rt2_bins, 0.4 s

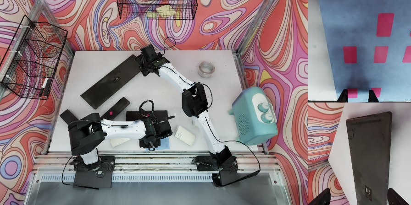R 538 92 120, 55 49 -67, -52 -43 -74, 70. L 95 25 20, 1 -3 -100, 7 -100 3, 24. Camera -142 -2 945, 46 1 -89, 0 -100 -1

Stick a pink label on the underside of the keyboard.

0 128 128 129 128 129 128 62 128 127 128 129 128 128 189
